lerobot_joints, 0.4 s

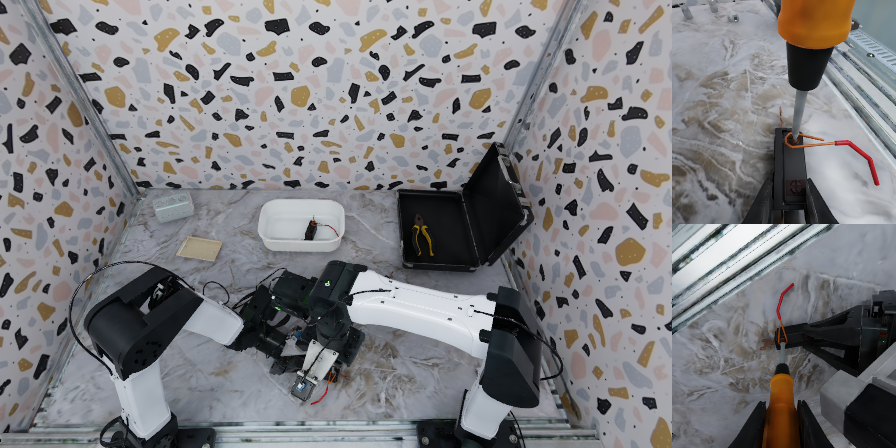R joints 64 97 83 -76 0 -85, 131 -32 148, 0 -1 -100, 52 86 -1, 20. L joints -39 106 34 10 58 56, 150 1 28, -32 -83 -46, -94 35 2, 23. Camera -145 -12 855, 66 -4 -75, -3 -100 3
{"right_j1.pos": 64.4, "right_j2.pos": 96.7, "right_j3.pos": 82.5, "right_j4.pos": -76.1, "right_j5.pos": 0.1, "right_j6.pos": -84.7, "right_grip.pos": 22, "left_j1.pos": -38.6, "left_j2.pos": 106.1, "left_j3.pos": 34.3, "left_j4.pos": 10.2, "left_j5.pos": 57.9, "left_j6.pos": 56.3, "left_grip.pos": 25}

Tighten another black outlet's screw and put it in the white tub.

{"right_j1.pos": 64.4, "right_j2.pos": 96.5, "right_j3.pos": 81.1, "right_j4.pos": -74.6, "right_j5.pos": 0.0, "right_j6.pos": -84.7, "right_grip.pos": 0, "left_j1.pos": -38.6, "left_j2.pos": 106.1, "left_j3.pos": 34.3, "left_j4.pos": 10.2, "left_j5.pos": 57.9, "left_j6.pos": 56.3, "left_grip.pos": 0}
